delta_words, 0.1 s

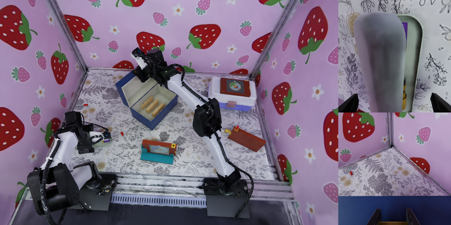R -157 652 692, -72 43 55, 61 0 79, 30. L -385 853 399, -5 94 33, 14 33 -93, 88. Camera 911, 1 83 56, 100 -1 0

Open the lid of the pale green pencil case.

R right 1 down 7 near 1 tipnear 1 tipright 1 close 3 L left 2 up 3 away 7 tipaway 2 open 1
